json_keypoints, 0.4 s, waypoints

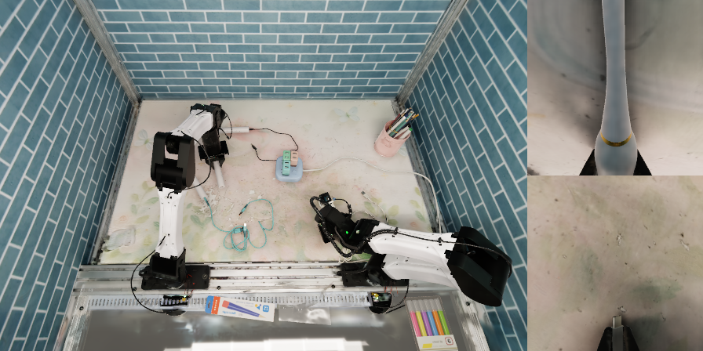R 175 -182 15, 56 7 -83, 32 -94 14, 8. L 400 206 16, -17 -4 -98, 25 -97 -1, 23. Camera -157 50 930, 49 -2 -87, -2 -100 1
{"right": {"points": [108.1, -190.7, 114.2, 170.4, -169.0, 13.0, 179.6, -195.4, 16.9]}, "left": {"points": [420.6, 210.4, 134.6, 405.7, 184.8, 16.3, 394.8, 226.8, 16.5]}}

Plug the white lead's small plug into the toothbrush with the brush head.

{"right": {"points": [109.9, -192.1, 146.7, 169.9, -171.2, 44.4, 177.7, -189.3, 47.2]}, "left": {"points": [408.6, 191.1, 167.4, 391.9, 173.3, 49.5, 385.4, 192.2, 49.2]}}
